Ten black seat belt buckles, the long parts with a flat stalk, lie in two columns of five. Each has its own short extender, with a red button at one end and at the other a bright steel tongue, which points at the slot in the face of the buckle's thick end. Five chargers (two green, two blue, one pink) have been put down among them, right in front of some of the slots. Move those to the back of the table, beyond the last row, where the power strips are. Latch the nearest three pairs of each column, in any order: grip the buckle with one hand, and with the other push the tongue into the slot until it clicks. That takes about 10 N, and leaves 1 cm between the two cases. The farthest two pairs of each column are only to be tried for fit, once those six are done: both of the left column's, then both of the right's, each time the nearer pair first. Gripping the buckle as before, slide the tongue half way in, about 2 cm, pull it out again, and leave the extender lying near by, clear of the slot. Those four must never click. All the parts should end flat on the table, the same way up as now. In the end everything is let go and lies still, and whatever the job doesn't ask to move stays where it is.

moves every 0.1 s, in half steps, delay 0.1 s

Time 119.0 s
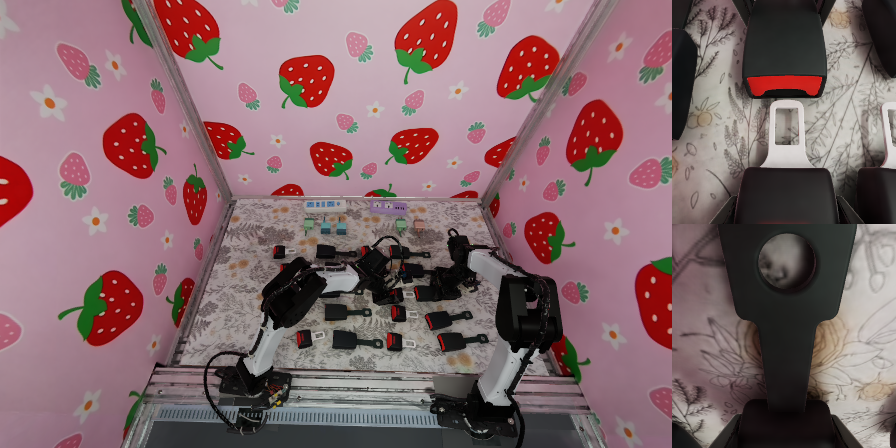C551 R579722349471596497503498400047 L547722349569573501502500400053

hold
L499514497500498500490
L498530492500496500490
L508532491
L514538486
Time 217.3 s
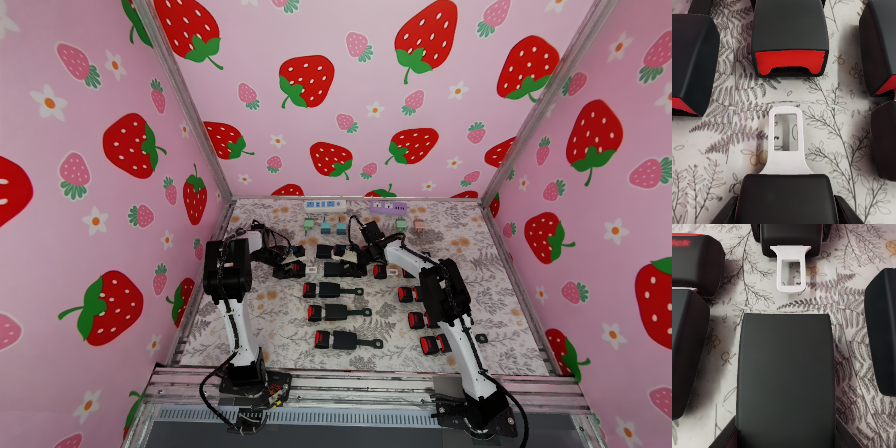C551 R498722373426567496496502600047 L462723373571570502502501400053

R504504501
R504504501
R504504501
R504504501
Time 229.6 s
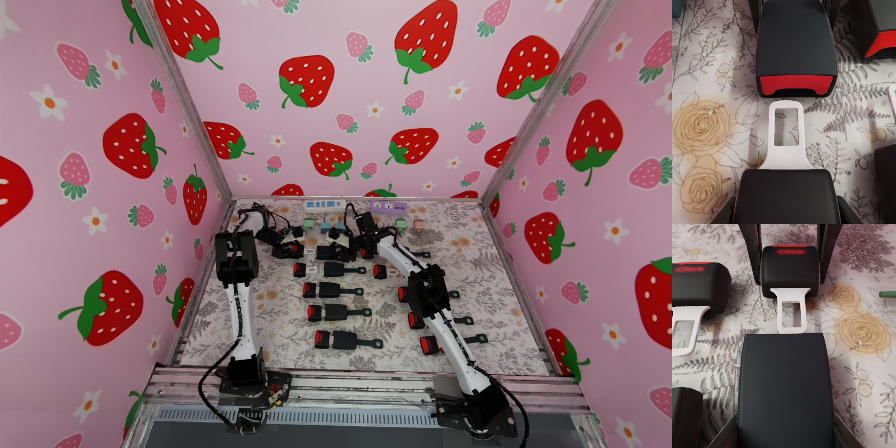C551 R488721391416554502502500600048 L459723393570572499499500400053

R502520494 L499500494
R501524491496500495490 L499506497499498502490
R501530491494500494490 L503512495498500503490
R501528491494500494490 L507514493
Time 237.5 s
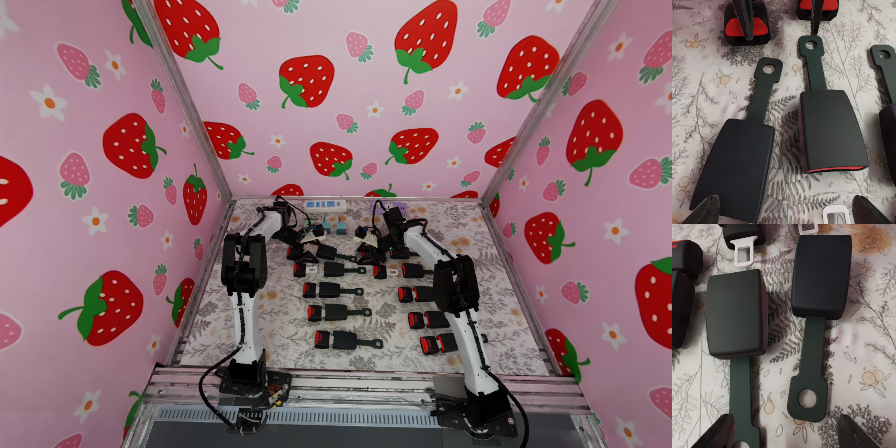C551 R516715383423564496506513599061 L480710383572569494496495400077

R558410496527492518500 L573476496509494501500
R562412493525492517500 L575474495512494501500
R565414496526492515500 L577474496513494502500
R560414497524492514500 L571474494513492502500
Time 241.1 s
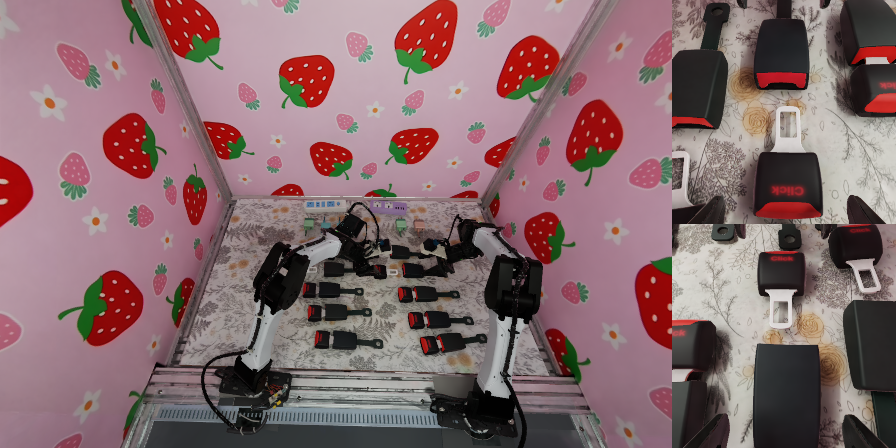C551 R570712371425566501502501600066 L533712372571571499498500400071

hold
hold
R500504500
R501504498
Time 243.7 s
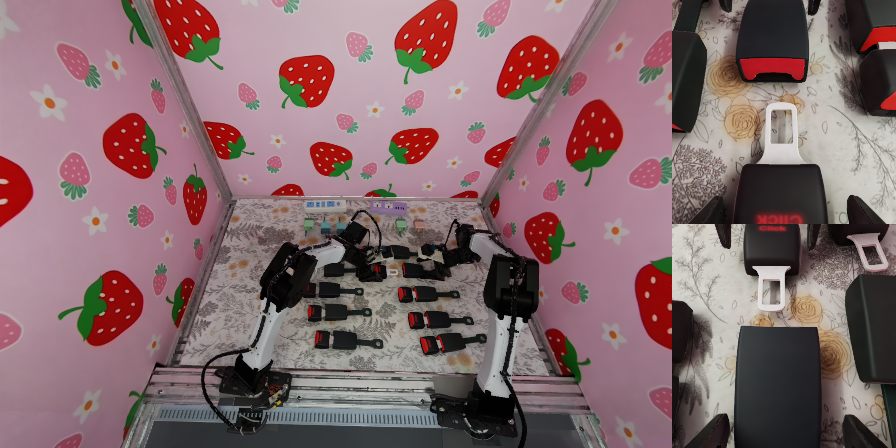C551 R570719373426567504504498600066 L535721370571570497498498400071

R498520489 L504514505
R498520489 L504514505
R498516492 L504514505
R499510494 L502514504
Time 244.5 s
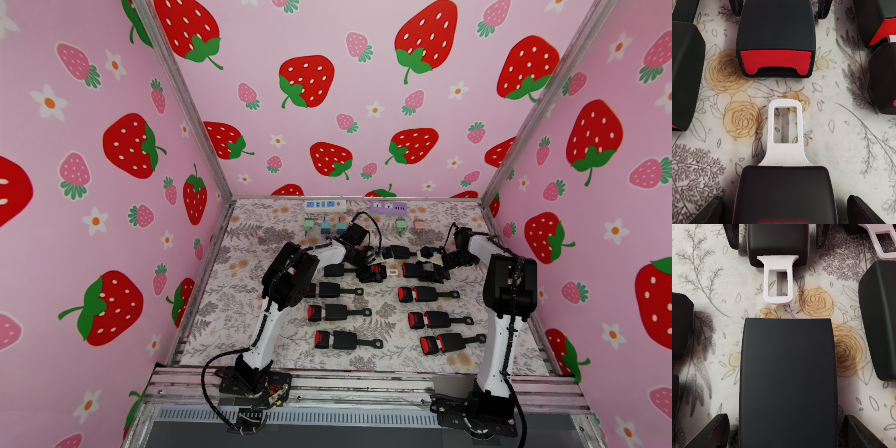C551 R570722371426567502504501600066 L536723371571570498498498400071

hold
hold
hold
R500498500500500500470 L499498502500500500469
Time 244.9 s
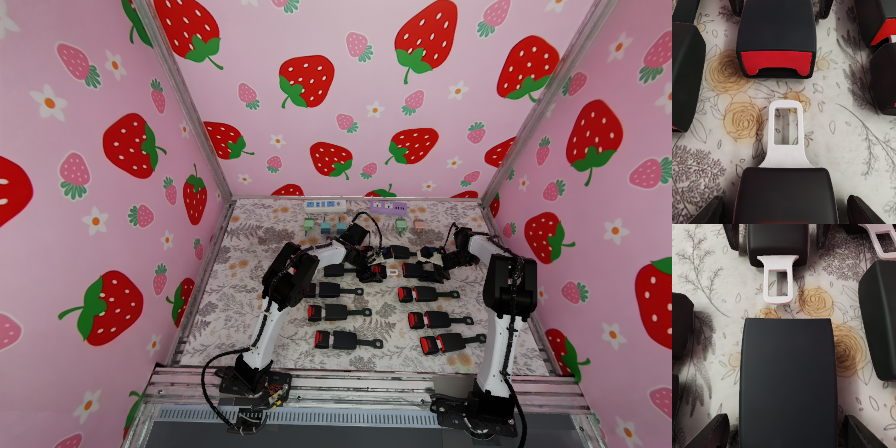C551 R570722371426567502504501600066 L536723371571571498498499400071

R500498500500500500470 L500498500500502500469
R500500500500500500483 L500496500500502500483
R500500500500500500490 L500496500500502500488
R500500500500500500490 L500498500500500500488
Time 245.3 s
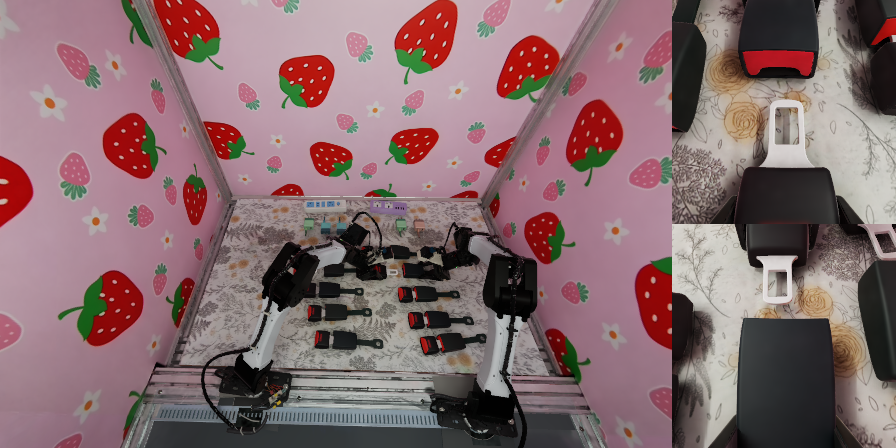C551 R570722371425567502504501600047 L536723371571571498498499400053

R500500500500500500490 L500496500500500500488
L502488501
L503482502501502503490
L503482502
L510482507
L514490504
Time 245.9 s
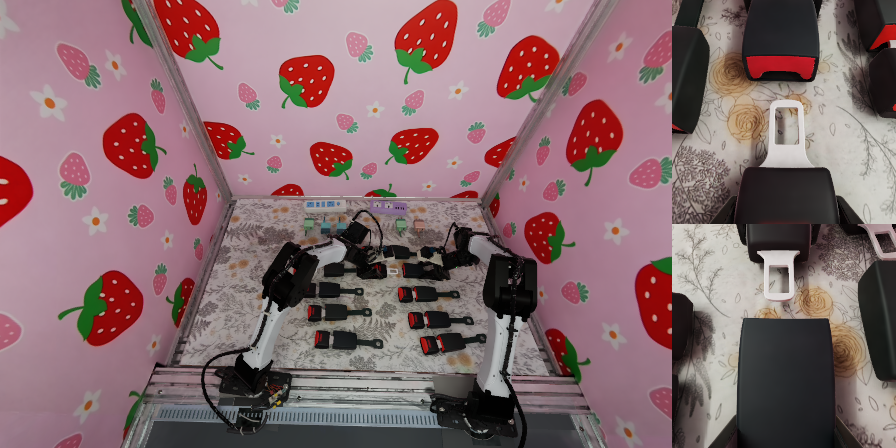C551 R570722371425567502504501600047 L536721371570572498498498400053

L517494507
L517500507502502501490
L516506506
L511504505
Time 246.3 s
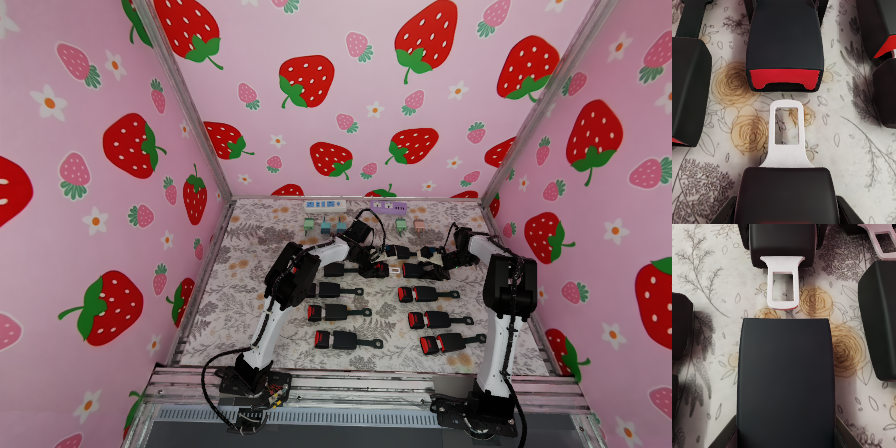C551 R570722371425567502504501600047 L538721372569572497498498400053

L507500504
L505496503
L506492506
L504492505
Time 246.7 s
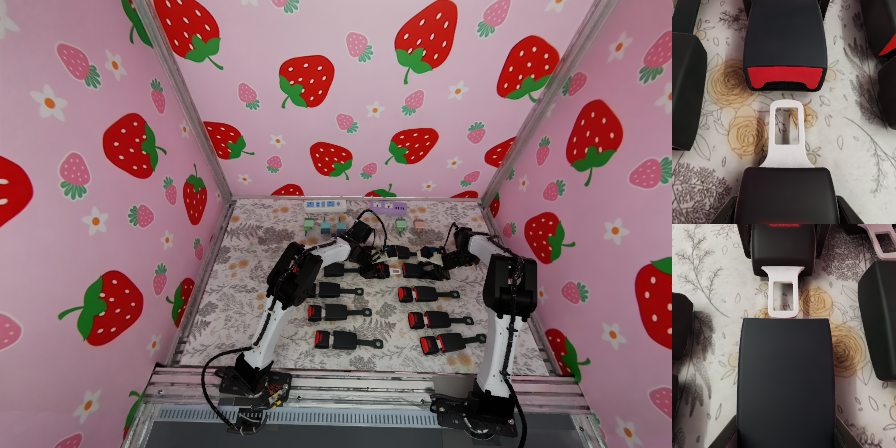C551 R570722371425567502504501600047 L539723372569573497497498400053

L504492505
L505492503
L505494503
L503494502
L503496502
L502496501
L502496501
L501496503
L501496503
L501496503
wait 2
L499516494
L499536487500502500490
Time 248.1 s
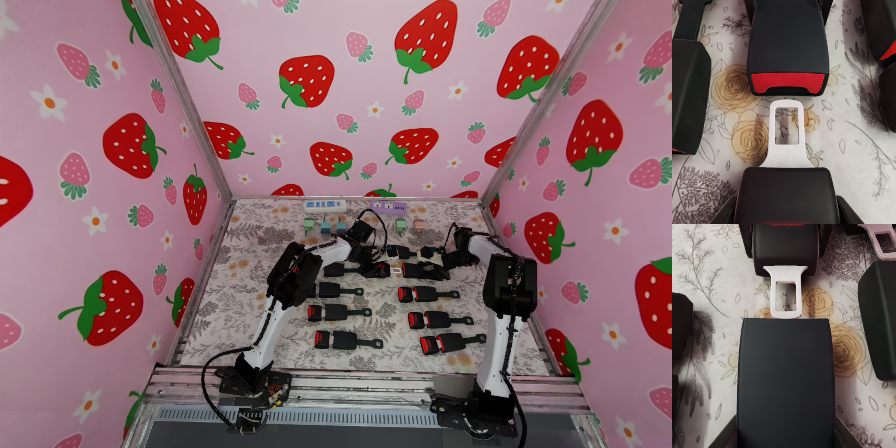C551 R570722371425567502504501600047 L539722373569572497497499400053

L497538486
L508538481
L521534483495500504490
L518532483494500506490
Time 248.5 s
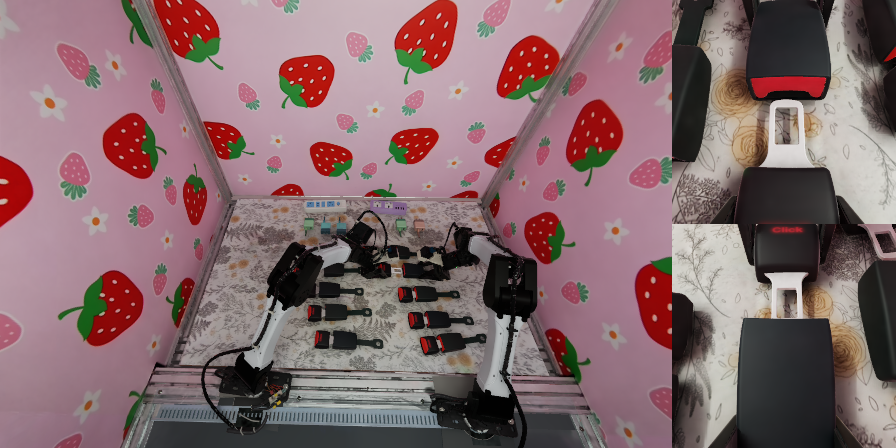C551 R570722371425567502504501600047 L541723373571571499497501400053

L518528488493500507490
L514526490493498507490
L508524491493498507490
L510512492492498509490
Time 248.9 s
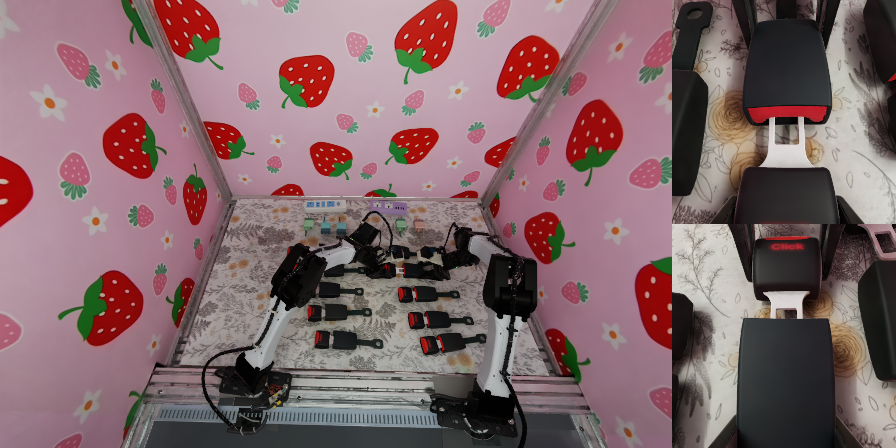C551 R570722371425567502504501600047 L545723373571570499496503400053

L514500497491498506490
L511502498491500506490
L508502496493500503490
L506502494
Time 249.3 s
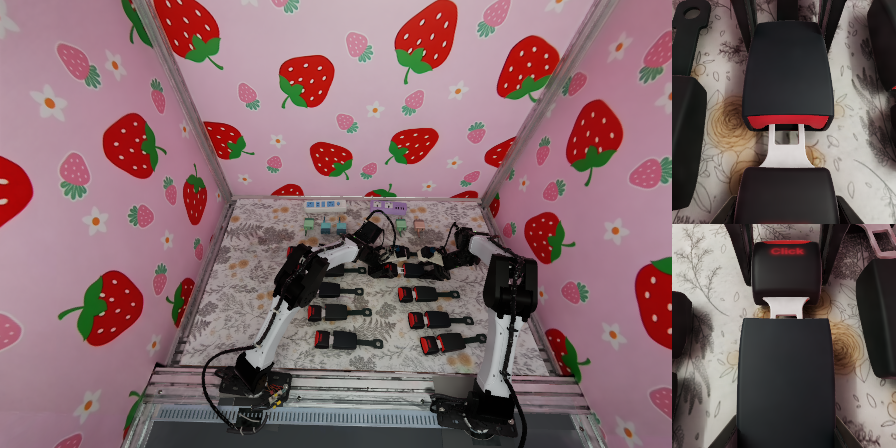C551 R570722371425567503504500600047 L546723373569573497496500400053

L506504494
L506504494
L506504494
L505504496
L505502496
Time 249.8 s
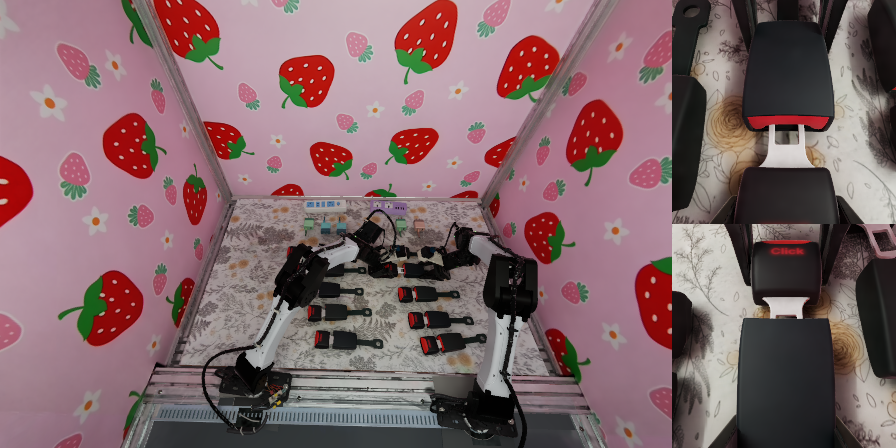C551 R570722371425567503504500600047 L546723373568573497497499400053

L505504496
L505504496
L505504496
L505502496
L504502498
L504502498
L486498503
L469492506
L468492505
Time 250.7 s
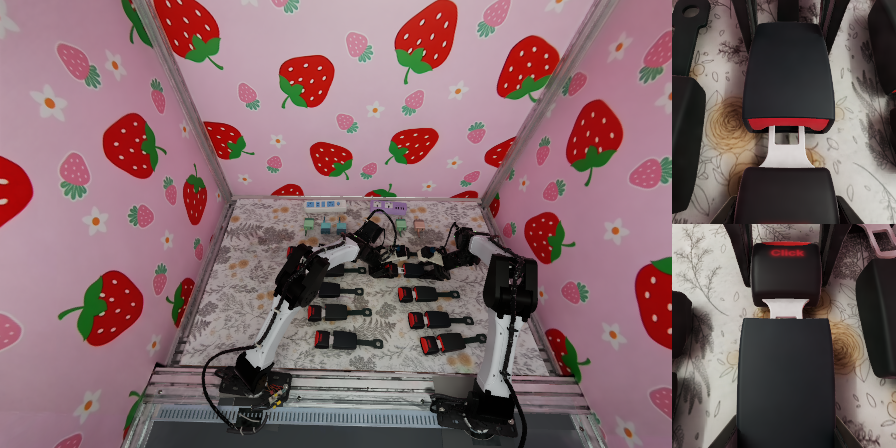C551 R570722371425567503504500600047 L546723373569573497497498400053

L456494504501500498490
L448496502499502497490
L440496501
L440494501
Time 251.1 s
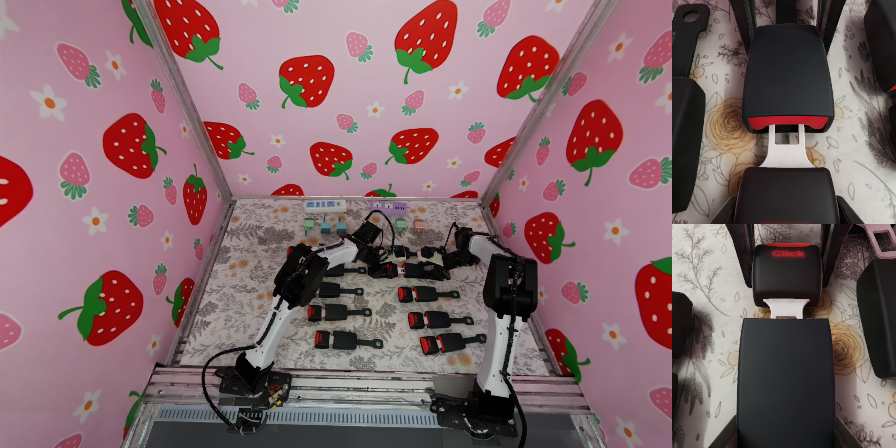C551 R570722371425567503504501600047 L546723373571570496495499400053

L437496501498498506490
R504500501 L438498502498496506490
R504500501 L436498503498496506490
R503500502 L436500503499496509490
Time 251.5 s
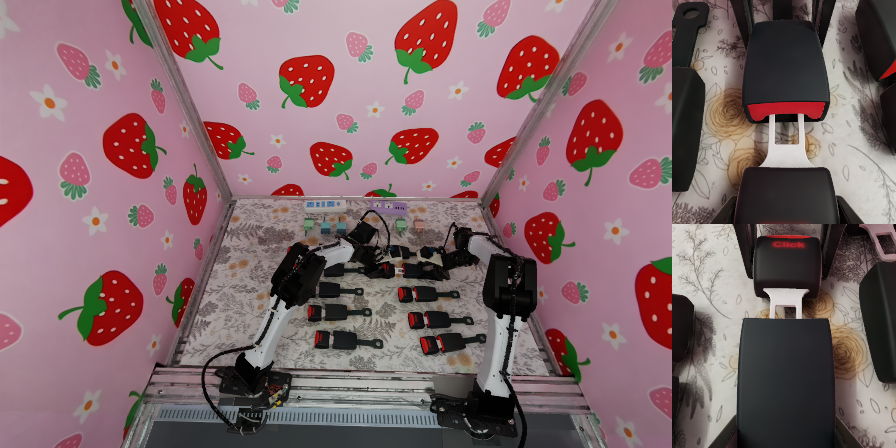C551 R570722371425567502503501600047 L543723373573568495494499400053

R503500502 L436500503499496509490
L440500503499494509490
L443500503498494511490
L449500504498494511490
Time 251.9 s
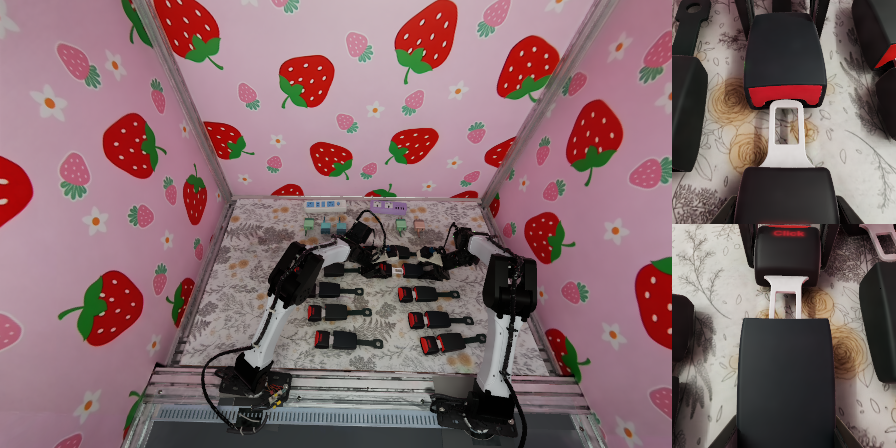C551 R570722371425567502503501600047 L541723373574567495493499400053

L452500504499494512490
L453500502499494512490
L452500504499494512490
L457500503498494511490
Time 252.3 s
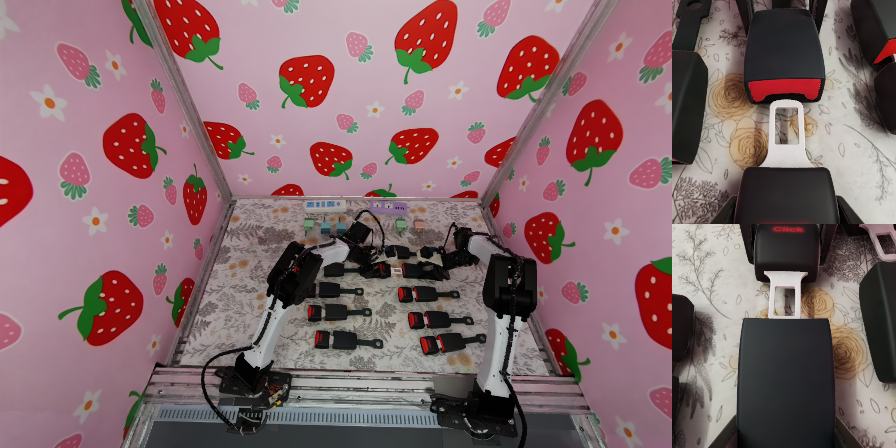C551 R570722371425567502503501600047 L539723373573568495494499400053

L472500503499496509490
L488500497
L499498494
L502498497
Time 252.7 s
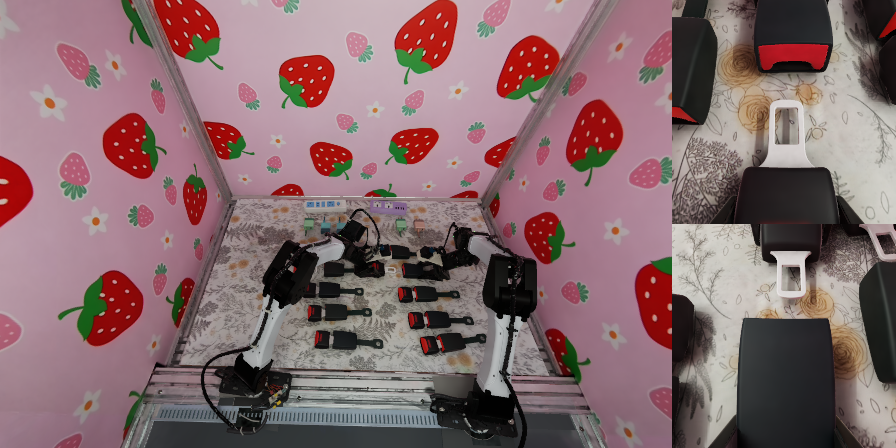C551 R570722371425567502503501600047 L534723374571571496496499400053

L505498496
L505498496
L504498498
hold
R500498500500500500527 L503498499498500499514
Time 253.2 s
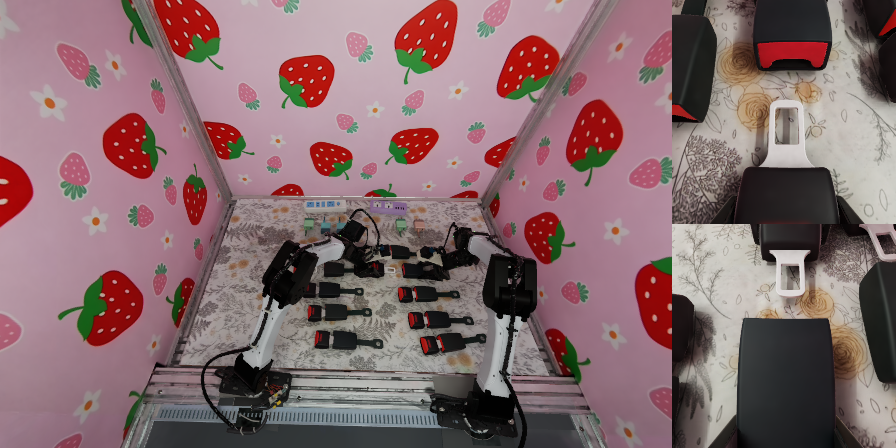C551 R570722371425567502503501600047 L534723374570571497496499400053

R501496498500500500527 L503498499498500499513
R496456507500500500519 L499456504499500497510
R489414512 L498412513
R477398542 L486388539505494496500
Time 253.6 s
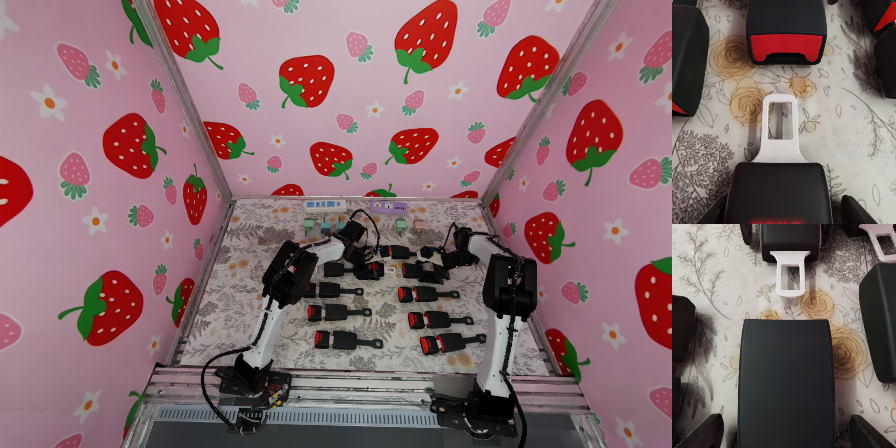C551 R570720372425567502504501600073 L533723372569572494496496400064

R465400563 L476374565507490493500
R455434564497498501493 L459414579506486494506
R457484546487500501493 L451464573501488498506
R466516526479500503500 L459502554497492501500
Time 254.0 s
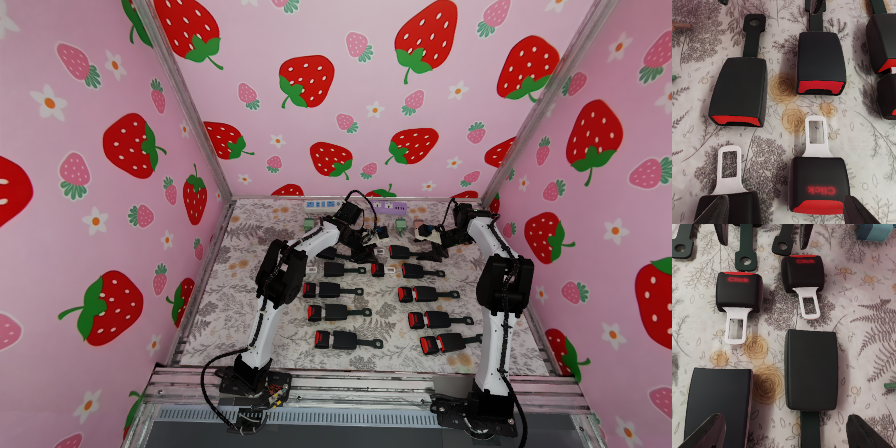C551 R566705385426567507502492600069 L530706382571571502502500400068

R475518519480502501500 L472518542497496501500
R486504510487502501500 L489528527
R488502504492502502500 L494542520496500499500
R490506501492500502500 L497546519496498499500
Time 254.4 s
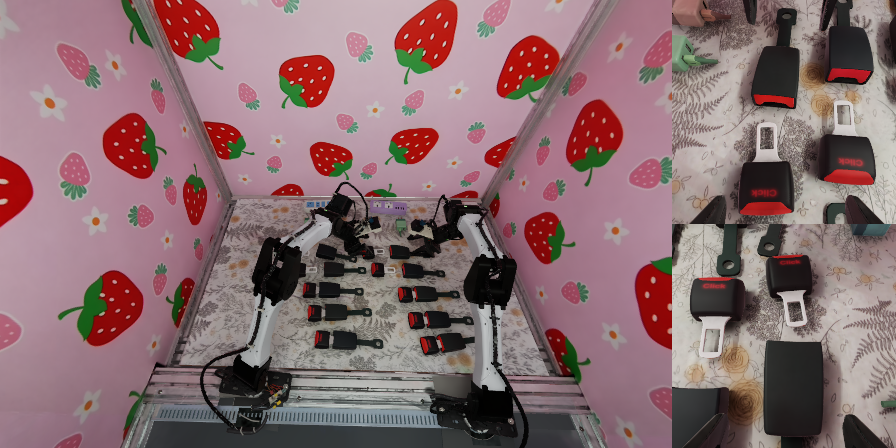C551 R562708389426567503503498600067 L524704388570571505507500400070

R488512507 L496544521
R488516507 L495544526499496497500
R487516501 L495544526
R488512504 L498546525499496497500
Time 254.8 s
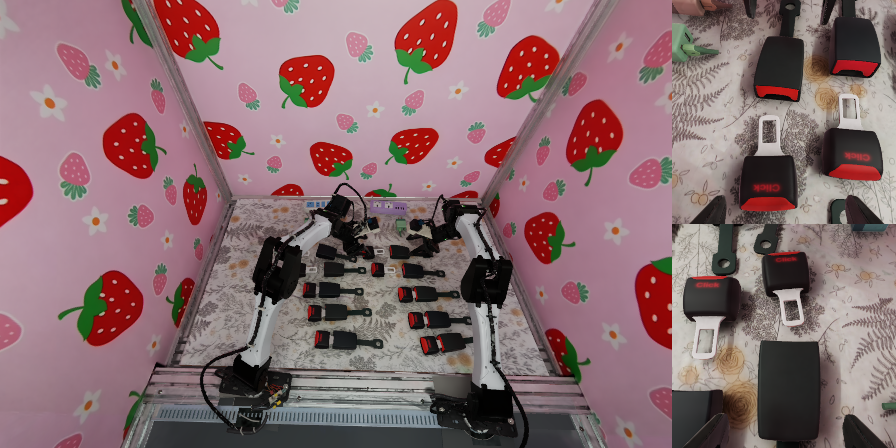C551 R562711391426567502503500600067 L523705389570571506508500400070

R488510507 L496550524
R489510505 L496552521497496498500
R490506501 L498548518
R491502499 L500540514
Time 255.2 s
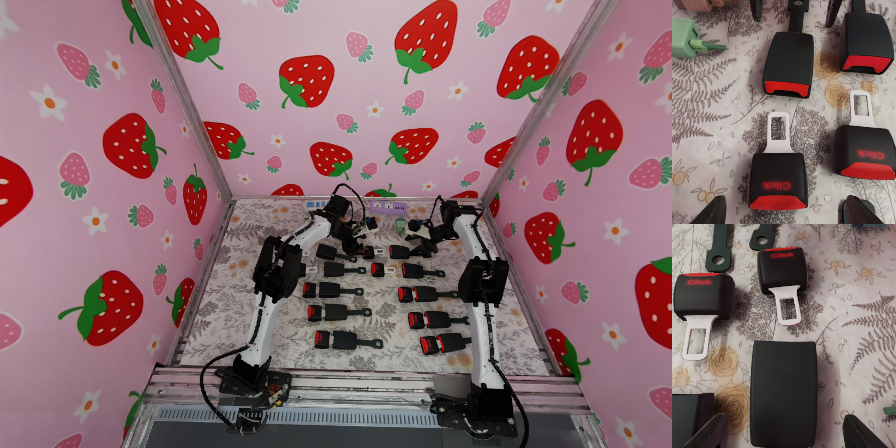C551 R561712392426567502503500600067 L522707391570571507509500400070

R493498500 L501536513
R493498500 L502538511
R494500498 L501538510
R495502497 L500534507
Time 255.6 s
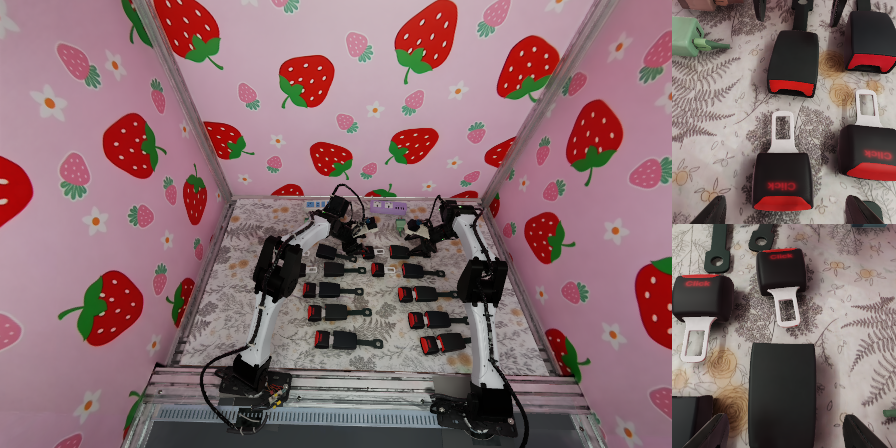C551 R561712392426567502503500600067 L523709392571571507509501400070

L499522504
L501504503
L504492501
L504490498
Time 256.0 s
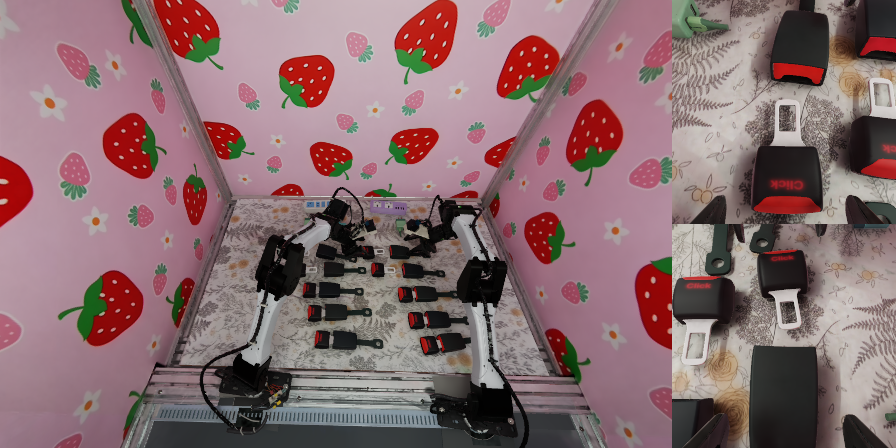C551 R560712392426567502503501600067 L522713392570571507511499401070

L504492498
L501494498
L501494498
L501494498
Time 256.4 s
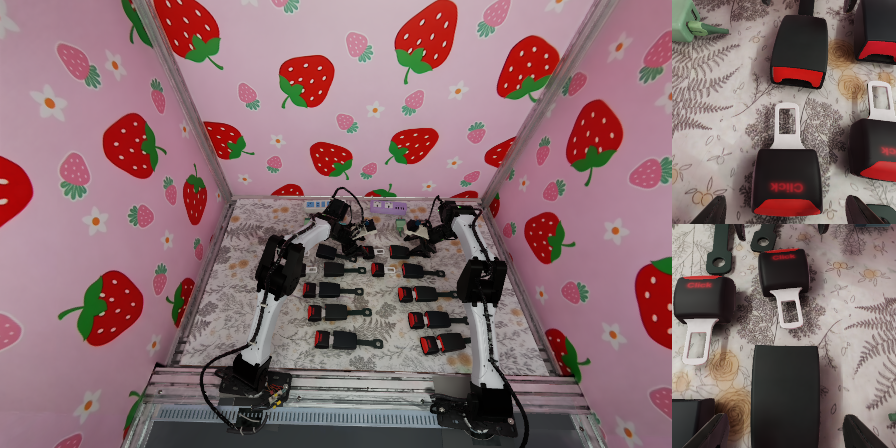C551 R560712392426567501503501600067 L522713392571570506510499401070

L500494500
L500496500
L500496500
L500496500
L500496500
L500496500
L500496500
L500496500
L500496500
L500496500
L500496500
R506514502 L519502501
R510526499503502499500 L536508500
R511524502 L535508502
R507514507508502498500 L528526502
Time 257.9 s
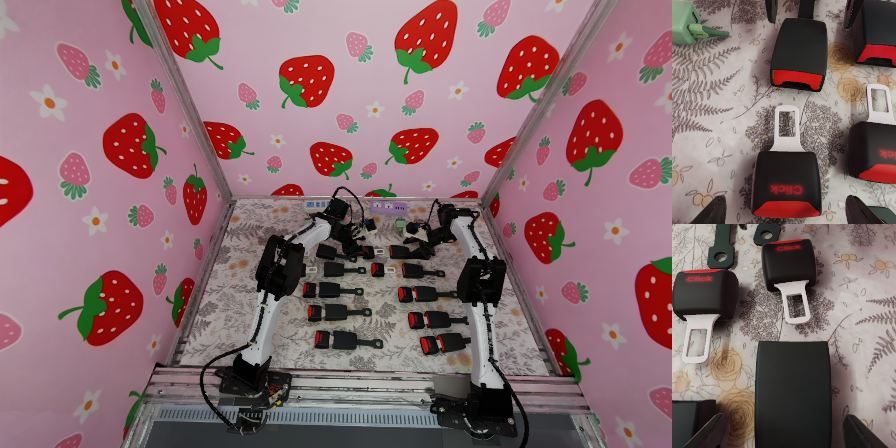C551 R560718390425566498503506600067 L523712392571570507510499401070

R508488520516502498500 L518546502
R508488517514502497500 L507558504
R508482517514502497500 L503562502
R509478516514502497500 L503556499498498506500
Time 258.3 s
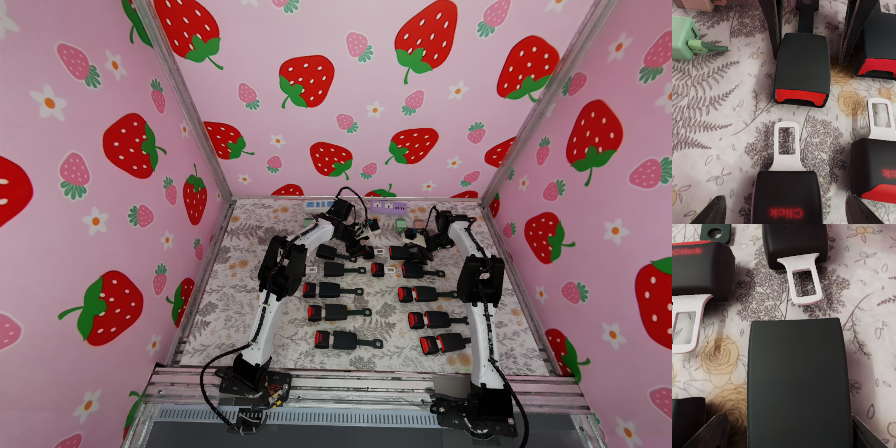C551 R560723389425566498503506600067 L526713393572569507510500400070

R509482516512502496500 L503554499498498506500
R510486514511502495500 L503554499
R510488514511502495500 L501556498
R509494511509500494500 L499562497497498505500
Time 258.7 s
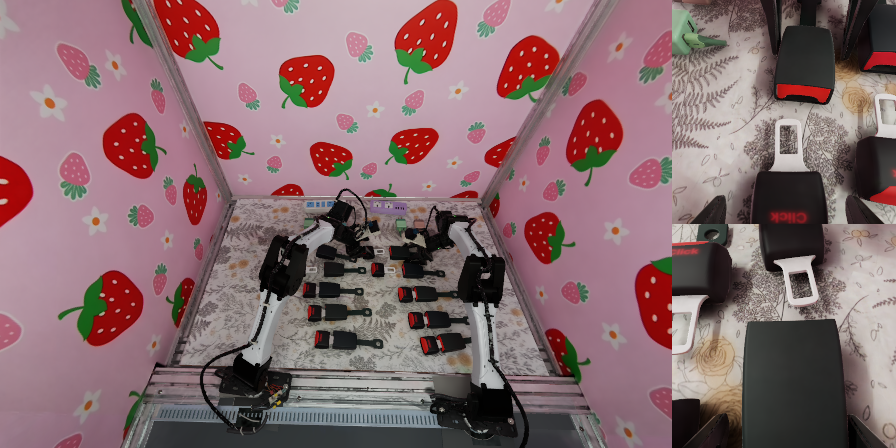C551 R559723390424565499503505600067 L526715393572569507510501400070

R509494511509500494500 L501558496497498505500
R511494509507500493500 L502552497497498505500
R509494508507500493500 L501544498498498506500
R510494507506500492500 L501538498498498506500
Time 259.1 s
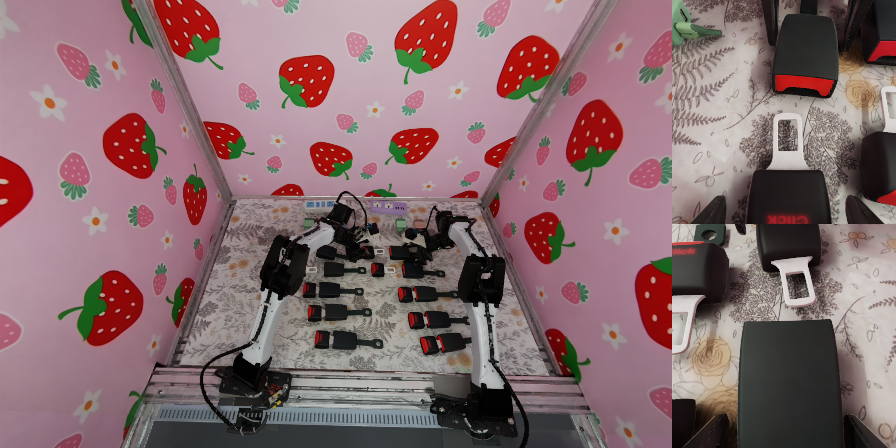C551 R559723390423564500503503600067 L526718393572569507510500400070

R510494507506500492500 L501538498497498505500
R510492507506500492500 L499538497497498505500
R510492507504500493500 L501536496497498505500
R510494507504500493500 L501524496
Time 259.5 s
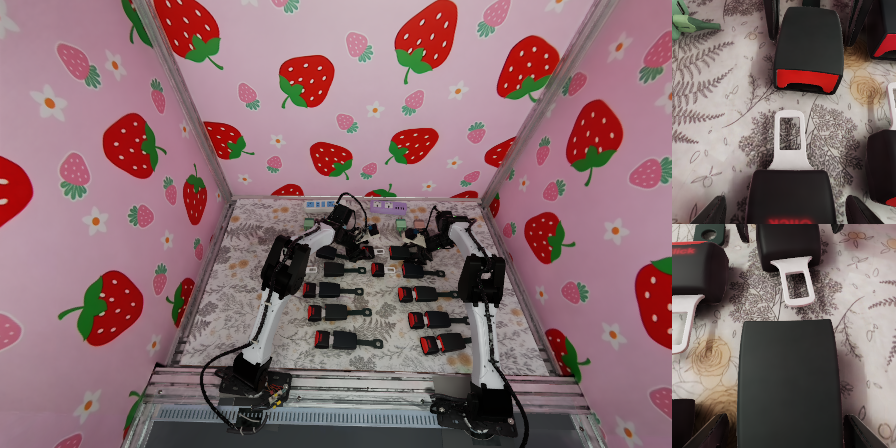C551 R559723390423564500503503600067 L526720393572569507510500401070

R510494507504500493500 L501510498
R508494506504500493500
R505492503 L499496502
R503492502
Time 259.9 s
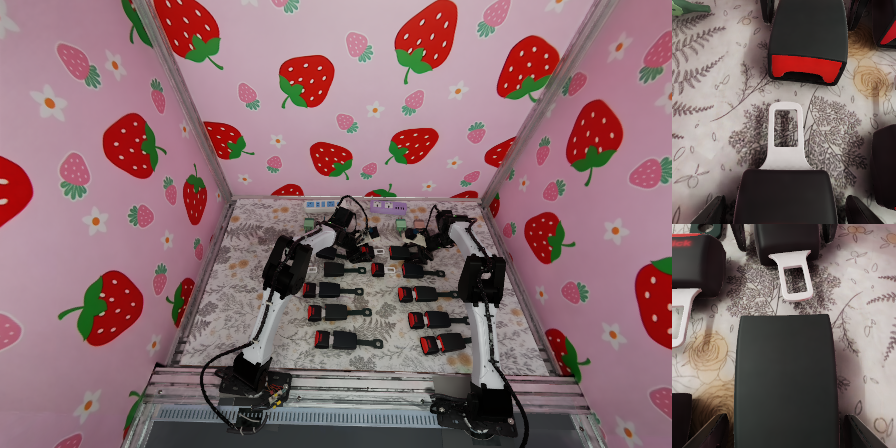C551 R560723391425567501503502600067 L526723392570571507510499401070

R501492503
R499492502
R496492502
R497492501
R497492501
R497492501
R497492501
R497494501
R496496499 L500496500
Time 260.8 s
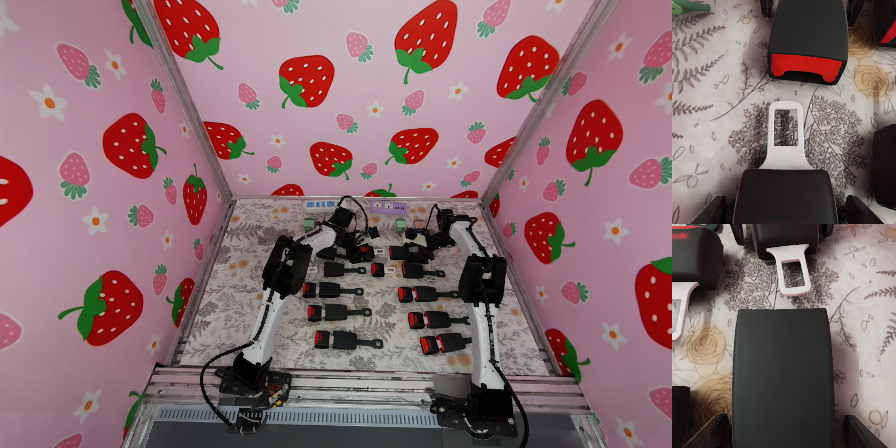C551 R561723391427568502503501600067 L526723392570571507511499401070

R496496499 L500496500
R496496499 L500496500
R496498499
hold
hold
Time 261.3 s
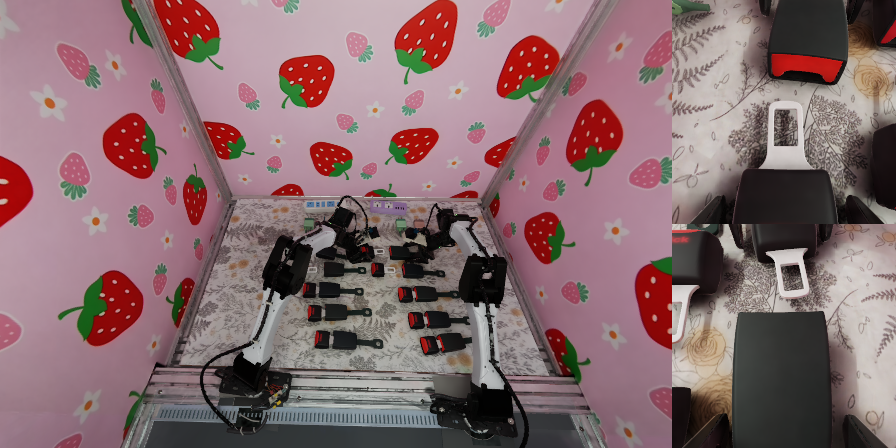C551 R561722391426568502503501600067 L526723392570571507511499401070

hold
hold
hold
R498502499499500502470 L500496500500500500470
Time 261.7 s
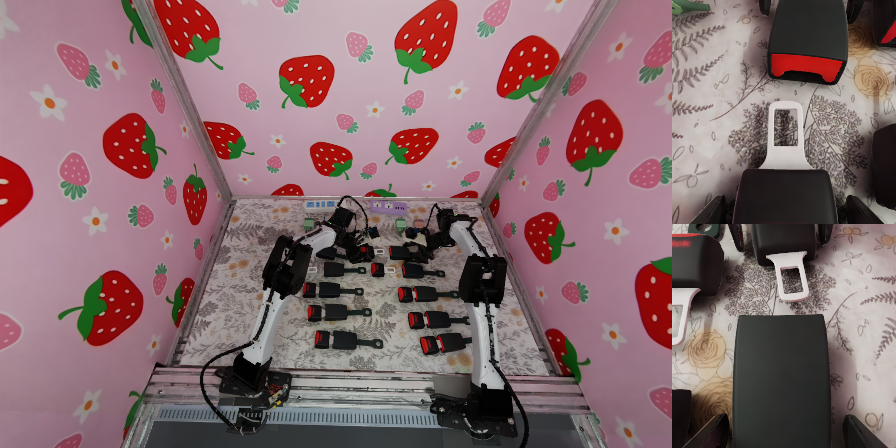C551 R561722391426567502503501600067 L526723392570571507511499401070

R500502500499500502470 L500496500500500500470
R500502500500500500484 L500496500500500500484
R500504500500500500490 L500496500500500500488
R500504500500500500490 L500496500500500500488
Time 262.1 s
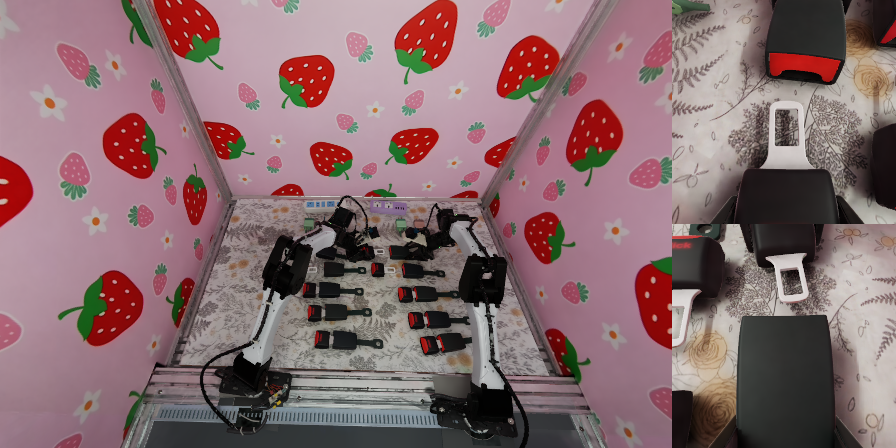C551 R561722391426567502503501600047 L526723392570571507511499401053

R500504500500500500490 L500496500500500500488
L501488503502506501490
L501480503501510503490
L502482504501510503490
L511486505503512499490
L516504501500514500490
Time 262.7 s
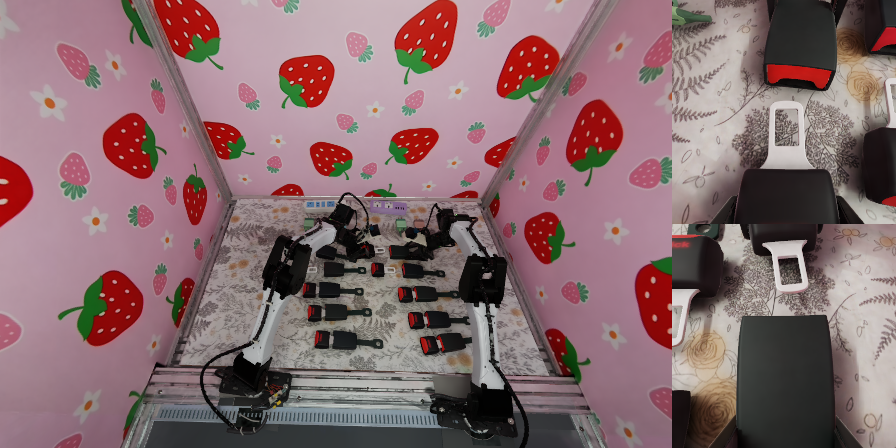C551 R561722391426567502503500600047 L526719392570572505509499400053

L520512499499516502490
L517516499500514500490
L517522497497516501490
L519524493497518501490
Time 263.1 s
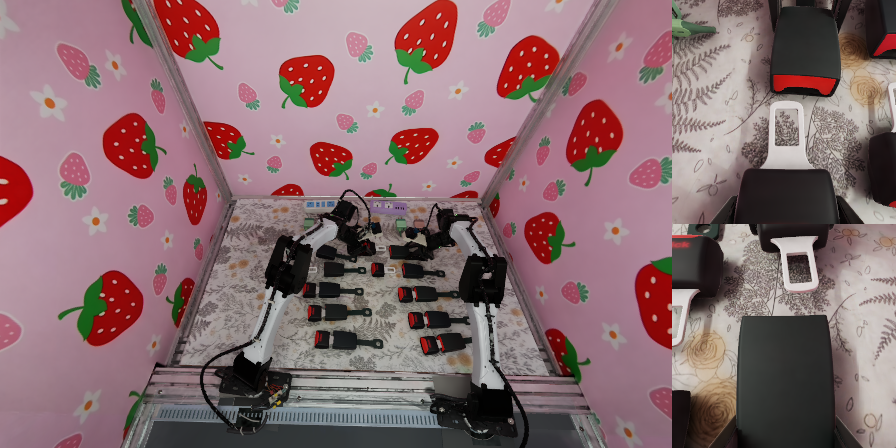C551 R561722391425567502503500600047 L527719394569573503505500400053

L521522497498516499490
L517520489498514499490
L513516487497512498490
L514512490498510496490
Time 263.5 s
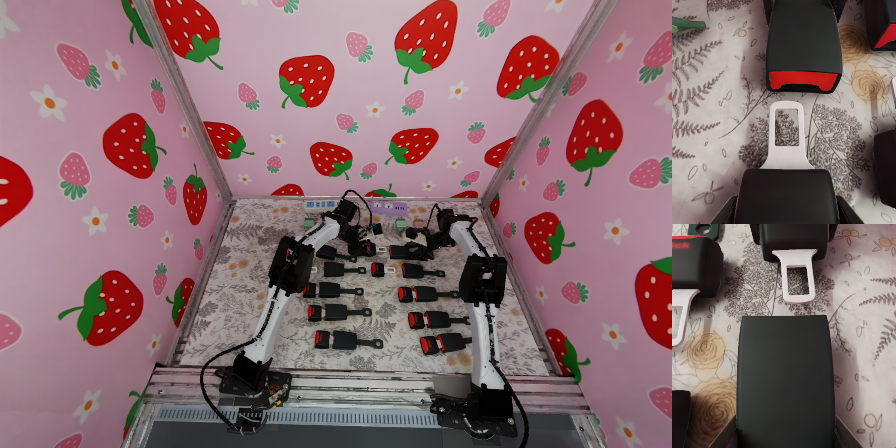C551 R561722391425566502503500600047 L528720394567574500501499400053

L515510496499508494490
L515512496499508494490
L513510494501506496490
L509506497
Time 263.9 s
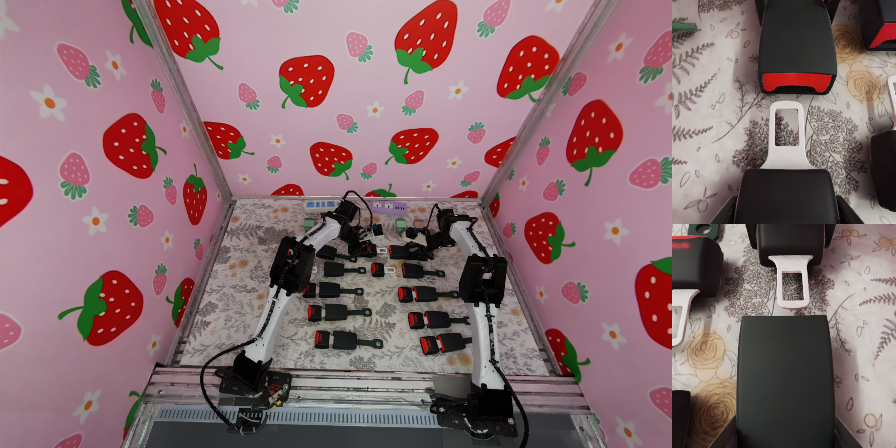C551 R561722391425566502503500600047 L529721394568573498499498400053

L506498499
hold
hold
hold
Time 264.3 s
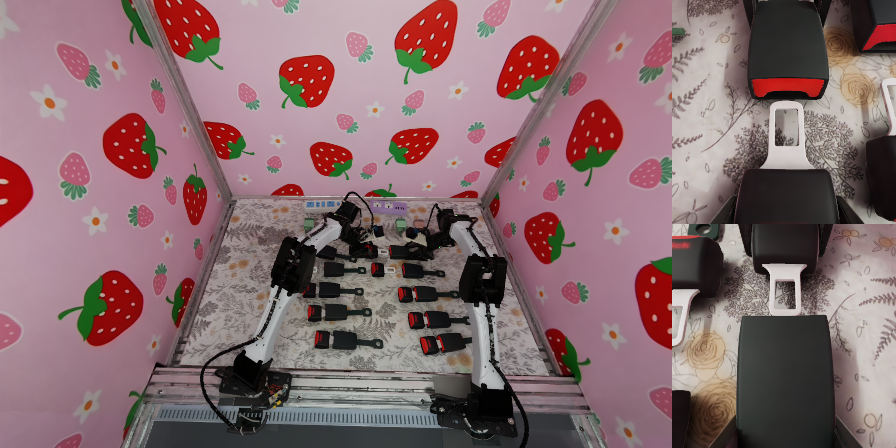C551 R561722391425566502503500600047 L530722393569573497497498400053

hold
hold
hold
hold
